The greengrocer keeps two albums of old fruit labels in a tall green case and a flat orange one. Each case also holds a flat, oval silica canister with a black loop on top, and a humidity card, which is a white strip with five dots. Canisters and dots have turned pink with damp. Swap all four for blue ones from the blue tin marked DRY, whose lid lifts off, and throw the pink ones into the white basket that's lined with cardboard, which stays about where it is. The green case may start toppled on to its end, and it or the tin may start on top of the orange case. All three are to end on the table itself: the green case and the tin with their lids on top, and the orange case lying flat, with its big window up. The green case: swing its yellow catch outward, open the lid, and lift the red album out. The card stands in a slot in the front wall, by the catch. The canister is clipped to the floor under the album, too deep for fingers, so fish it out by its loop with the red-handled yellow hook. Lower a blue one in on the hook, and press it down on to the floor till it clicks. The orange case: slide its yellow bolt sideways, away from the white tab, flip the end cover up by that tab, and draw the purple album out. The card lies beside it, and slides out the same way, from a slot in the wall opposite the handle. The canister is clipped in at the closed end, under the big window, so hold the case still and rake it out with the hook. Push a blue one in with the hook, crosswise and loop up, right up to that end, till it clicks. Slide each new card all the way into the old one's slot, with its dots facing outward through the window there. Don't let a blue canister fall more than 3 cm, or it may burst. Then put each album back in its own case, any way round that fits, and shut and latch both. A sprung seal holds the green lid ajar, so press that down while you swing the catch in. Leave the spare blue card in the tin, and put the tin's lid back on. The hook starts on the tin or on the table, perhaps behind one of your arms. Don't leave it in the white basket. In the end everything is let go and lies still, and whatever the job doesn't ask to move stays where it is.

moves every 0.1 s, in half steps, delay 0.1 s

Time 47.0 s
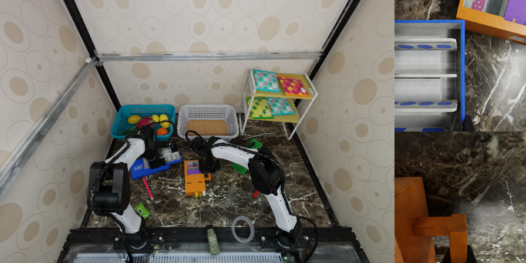C551 R520715354503600504599497513011 L463700357536593512534499406003

R481506475491448506490
R481506475490448508490
R479506474490448508490
R481508472490448508490
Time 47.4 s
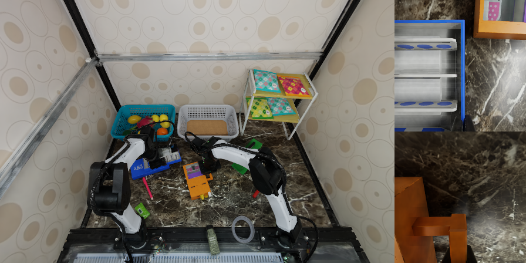C551 R520715353503600505594496533011 L463700357536593512534499406003

R481508472490448508490
R480508469488448506490
R480508469488448506490
R480508469488448506490
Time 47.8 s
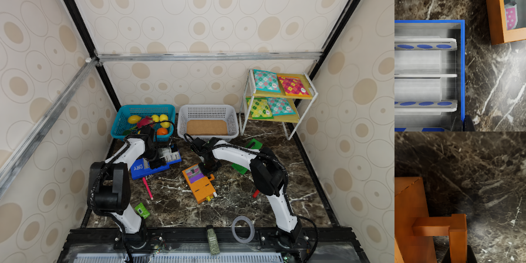C551 R521715353503600505586495551011 L463700357536593512534499406003

R481510468488448506490
R483510469488448506490
R483510469488448506490
R483510469488448506490
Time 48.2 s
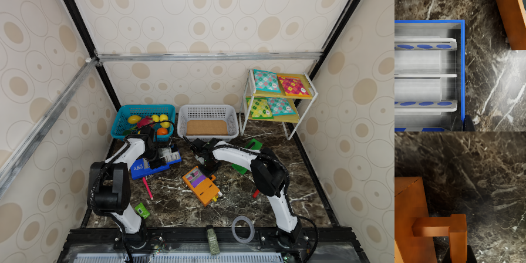C551 R521715352502600505573495568011 L463700357536593512534499406003

R483510469487448505490
R483510469487448505490
R484510470487448505490
R486510468487448505490
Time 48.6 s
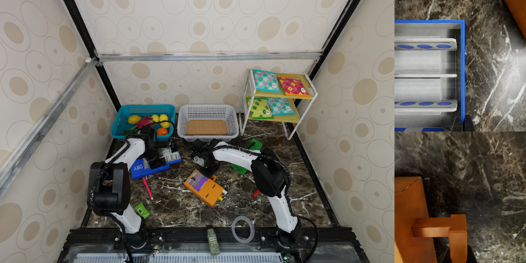C551 R521715351502600504558495582011 L463700357536593512534499406003

R486508468487448505490
R486508468488448506490
R484508470488448506490
R484508470488448506490
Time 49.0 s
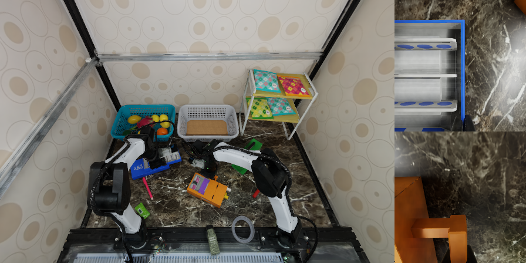C551 R521715350502600503539496592011 L463700357536593512534499406003

R482508473488450506490
R482506473490452508490
R484506474491456506490
R485504475491458506490
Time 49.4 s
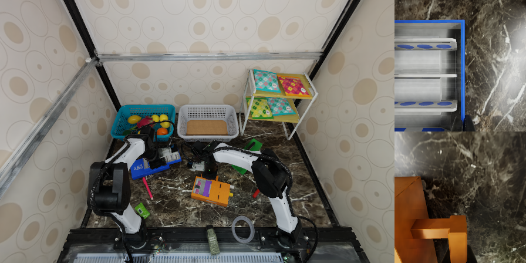C551 R522715348502600502520497598011 L463700357536593512534499406003

R483504479491460506490
R482504480490470508490
R484504481492480509490
R484504481492486509490
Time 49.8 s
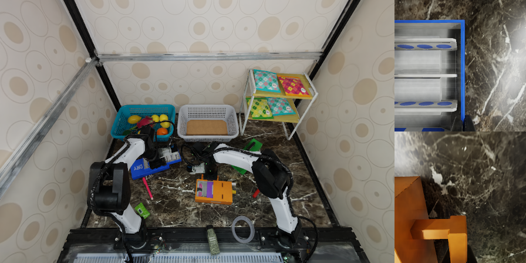C551 R522716347503600502505498600011 L463700357536593512534499406003

R484502481492490509490
R481502485492492509490
R481502485492494509490
R481502485492496509490
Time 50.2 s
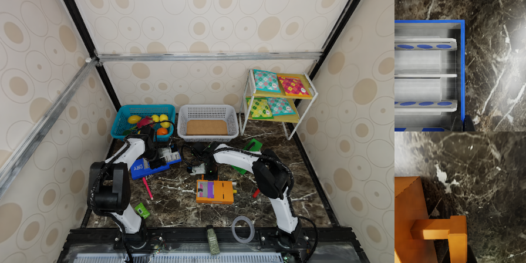C551 R522716347503600502502498600011 L463700357536593512534499406003

R483502486493498507490
R485502490493500507490
R487502491493502507490
R489500495494502505490
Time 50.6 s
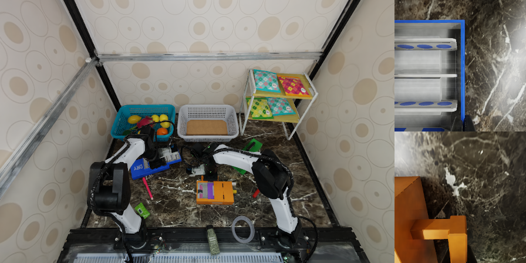C551 R521716346502600501499499600011 L463700357536593512534499406003

R492500497497502505490
R493500500
R496500502
hold
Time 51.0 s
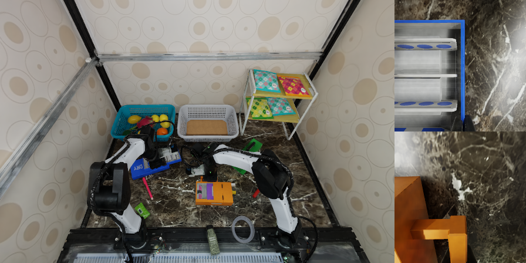C551 R520716345500600499499501600011 L463700357536593512534499406003

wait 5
R499502502 L501498503
R499504502
R497504501500502500514
R497504501500502500511
R499504502500500500509
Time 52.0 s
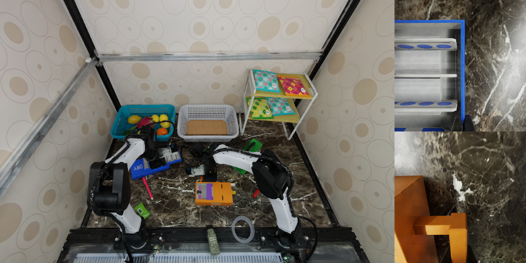C551 R520716345499600498499502600016 L463700357536593512534499406003

R503504507
R503504509
R504504508
R503478507
R503452507
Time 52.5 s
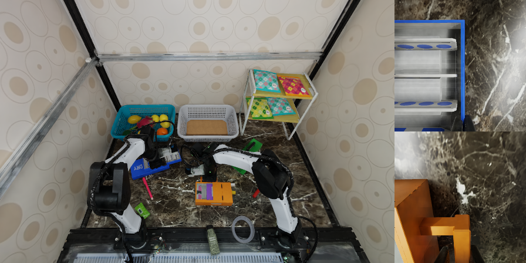C551 R519716344498600497500503600021 L463700357536593512534499406003

R508432503504500505500
R518424498503502509500
R542432481503500524500
R561442472502500536500
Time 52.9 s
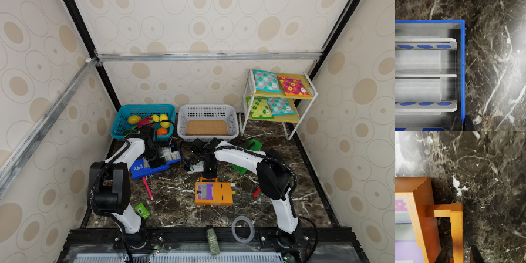C551 R519708345495600499500501600021 L463700358536593513534500406003

R573462465501500544506 L529494500501506503497
R561474472505498552506 L557486505501512506497
R526484487506494543500 L553486505502512504497
R520488485508492545505 L565490504502514504497
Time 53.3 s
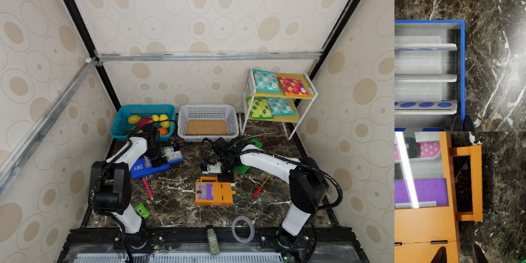C551 R534702339479598498505503600026 L467699359535593512531501405003

R522488486509490550505 L568500501501512506497
R521494480507492539500 L549504503501508506497
R527482485508492542505 L561508503501508503497
R526480484510490548500 L566510507502508504498
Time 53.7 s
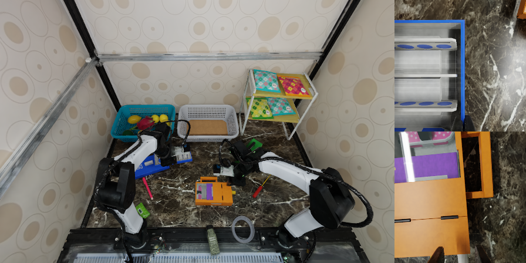C551 R541701336462592499505503600032 L478698358534594509523501403003

R522488479507490539500 L551508511503504502497
R531486476508490542505 L562514512504506501497
R531480476509488547505 L567518512506506499497
R525488474506488541500 L553516515506504499497
